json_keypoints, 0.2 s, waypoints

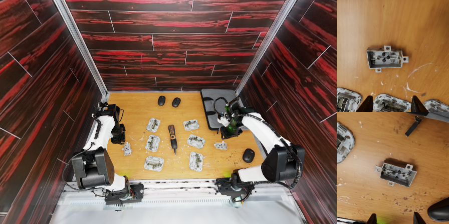R 234 -288 128, 0 0 -100, 24 -97 0, 40. L 256 324 125, 0 0 -100, 99 16 0, 39. Camera -109 90 862, 60 -5 -80, -7 -100 1
{"right": {"points": [233.1, -288.1, 248.4, 226.4, -258.5, 128.5, 240.8, -316.6, 128.3]}, "left": {"points": [256.4, 324.4, 245.0, 284.9, 329.1, 124.8, 226.7, 319.9, 125.1]}}

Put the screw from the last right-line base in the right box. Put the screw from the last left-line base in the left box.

{"right": {"points": [227.9, -288.5, 253.0, 220.2, -259.5, 133.0, 234.6, -317.5, 133.0]}, "left": {"points": [251.0, 323.7, 251.9, 279.4, 328.1, 131.5, 219.8, 318.7, 132.2]}}
